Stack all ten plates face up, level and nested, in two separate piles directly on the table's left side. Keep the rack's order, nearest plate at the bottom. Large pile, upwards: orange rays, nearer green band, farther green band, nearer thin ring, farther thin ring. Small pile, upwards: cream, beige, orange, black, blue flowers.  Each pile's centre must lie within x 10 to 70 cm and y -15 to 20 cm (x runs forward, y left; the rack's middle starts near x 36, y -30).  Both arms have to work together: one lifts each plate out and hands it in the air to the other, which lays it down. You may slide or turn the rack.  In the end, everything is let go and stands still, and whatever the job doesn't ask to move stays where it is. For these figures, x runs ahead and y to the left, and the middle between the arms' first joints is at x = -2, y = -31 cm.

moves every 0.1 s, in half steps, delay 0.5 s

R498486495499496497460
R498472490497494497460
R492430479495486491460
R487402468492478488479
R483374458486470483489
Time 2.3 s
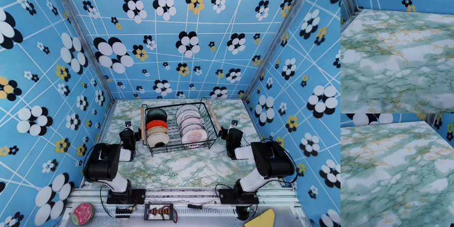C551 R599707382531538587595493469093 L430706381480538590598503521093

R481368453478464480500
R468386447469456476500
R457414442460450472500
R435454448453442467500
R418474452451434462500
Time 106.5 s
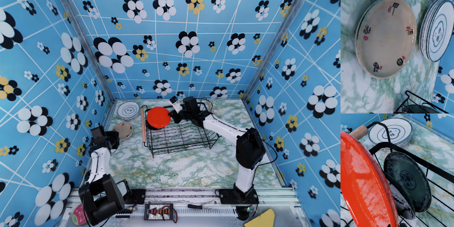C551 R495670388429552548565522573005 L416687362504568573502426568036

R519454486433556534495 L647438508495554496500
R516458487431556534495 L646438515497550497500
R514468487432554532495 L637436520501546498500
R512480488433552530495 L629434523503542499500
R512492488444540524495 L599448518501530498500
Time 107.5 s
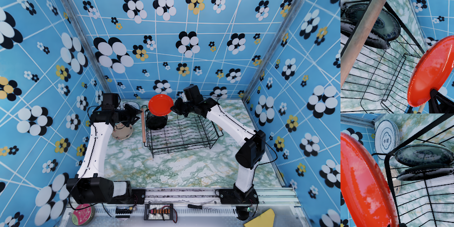C551 R498658384435564541560576476005 L463648371552564556544423547036

R504482502 L505488498
R504484502 L504488500
R504482502 L502492501
R506484502
R506486502
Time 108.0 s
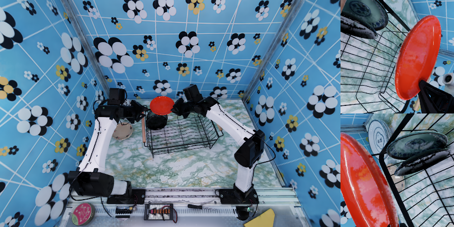C551 R499659383436566539556575464005 L465647371554565554545424547036

R504490502
R502492501
R502492501
R502492501
R503492499
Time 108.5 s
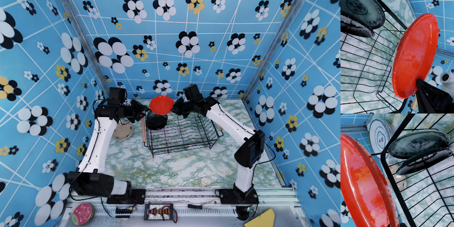C551 R499658383435566539555575464005 L466646371554564554544423546036

R501492498
R501494498
R501494498
R503494499
R503494499
R503494499
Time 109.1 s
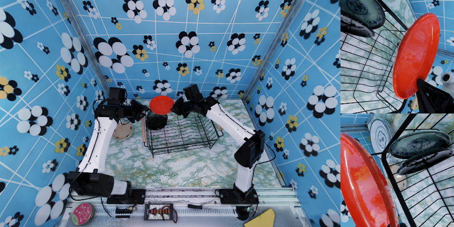C551 R499658383435565539556576465005 L466646371554564554544423547036

R501496498
hold
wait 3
L505506504
L509512508501500503500
R499504502 L522524520503500503500
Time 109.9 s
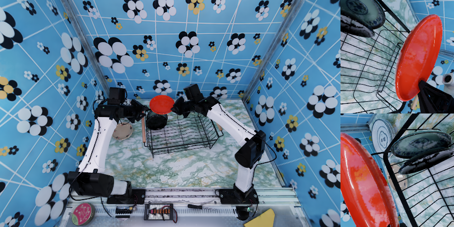C551 R499657382435565539555576466005 L466646371554564554544423547036

L532538533507500505500
L535548541507500505500
L532552546504498506500
L525540543505496504500
L519530537506496502500
L511522524504496500500
L507518518
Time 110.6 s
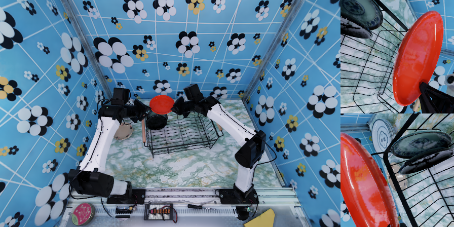C551 R499657382435565539555576466005 L471651374553565554548424544036

L504514511
L506514507
L505516504498498499464
L503516503498498499464
L503516503498498499486
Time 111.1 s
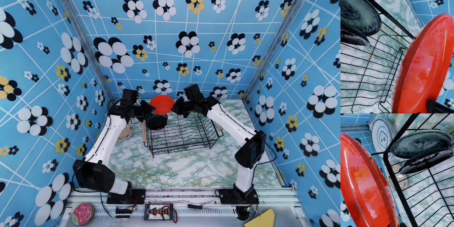C551 R499657382435565539555576466005 L474654379552564556549424543036

R500504500 L504512502
R501504498 L502510501
L501508498
R496502498497500501533 L499506497
R496500498497500501533 L499506497
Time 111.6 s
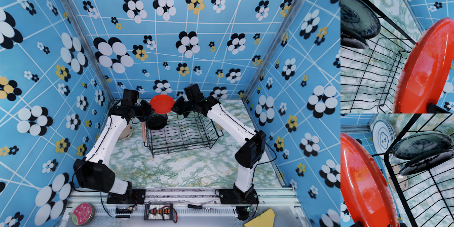C551 R499656383435565540555576467005 L474655380551564557548423543005

R498502499497500501523
R501504498 L502490501
R501506498 L502486501
R503506499 L502486501
R511496494 L502486501
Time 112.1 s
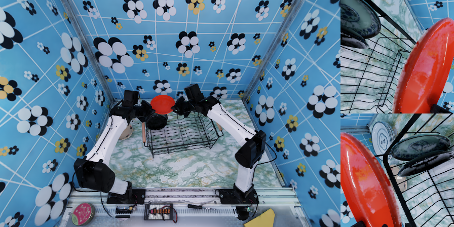C551 R499656383435564540555577466035 L474657380551565556548424545005

R520488489 L502486501
R535476478504496495493 L489488500504498500497
R548462470509492493493 L478490499505494498497
R542474472526478485500 L444494493503480497497
R532504481541468476500 L413498489503468497497
R512546492552456466500 L374502483502454494497
R499564508561450459500 L355504483502444494497
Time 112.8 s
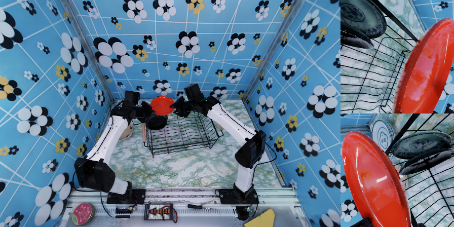C551 R500656382435565539555576465034 L474658380551566556548425545005

R490560518570446458500 L344508483502440494497
R487548520578442460500 L343510485501438494497
R485546520582442461500 L351520486501440494497
R483544519582440461500 L358528485502442494497
R483542519582440461500 L384554485502450494497
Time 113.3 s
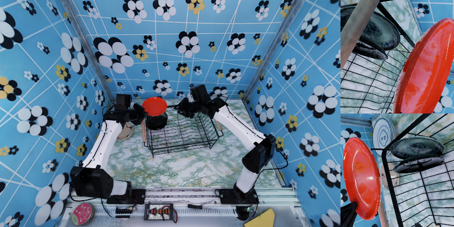C551 R505658380436565541568573492030 L457659377540565564537424554005

R481538520584440462500 L403570489504454495497
R481546520582440461500 L431596494505462498497
R479556519581442458500 L444610500509466499497
R479564519579442458500 L450616505512470503497
R479572519577440457500 L450610509515470504497
